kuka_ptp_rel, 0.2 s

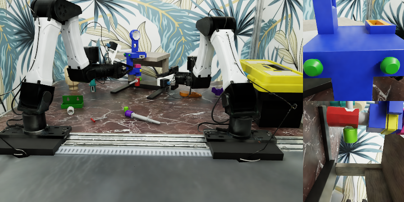R joints 13 132 58 69 -52 -94, 457 -61 92, 42 91 -5, 2 4 100, 11. L joints -19 112 36 74 32 -1, 399 69 144, 62 -78 -3, -78 -62 4, 26. Camera -658 -73 354, 95 4 -32, 4 -100 0

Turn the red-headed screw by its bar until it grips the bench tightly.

R: PTP_REL {A1 1.69, A2 -0.80, A3 -3.10, A4 2.90, A5 2.93, A6 0.59}
R: GRIP(10.0)
L: PTP_REL {A1 -1.30, A2 -1.51, A3 -1.30, A4 -0.69, A5 -4.66, A6 0.24}
L: GRIP(0.0)
